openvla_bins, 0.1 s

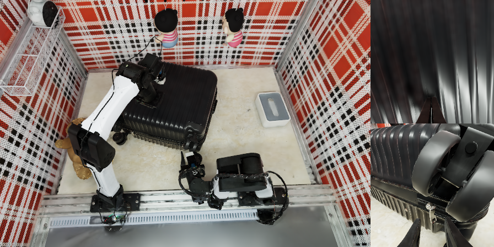R 6 126 880, -26 -82 52, 97 -23 12, 33. L -127 -78 855, 8 29 95, 91 36 -19, 0. Camera 930, -1 -50 -86

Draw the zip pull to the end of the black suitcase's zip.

115 128 126 119 125 128 114 127 125 121 130 129 128 0
